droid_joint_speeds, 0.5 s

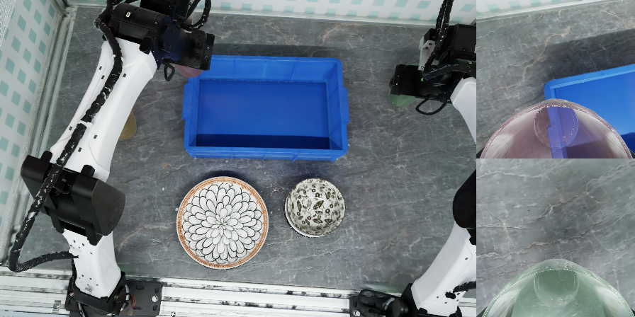R joints -5 127 101 -38 -1 0, 529 -348 68, 44 -3 -90, -8 -100 0, 79. L joints -16 120 122 -62 -2 -5, 496 176 207, 47 -9 -88, -17 -99 1, 79. Camera 74 53 846, 29 1 -96, 7 -100 1

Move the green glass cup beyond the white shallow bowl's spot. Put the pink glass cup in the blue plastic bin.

[-0.05, -0.28, -0.29, 0.01, -0.03, -0.04, 0.59, -0.23, 0.12, 0.17, -0.06, 0.00, -0.01, 0.58]
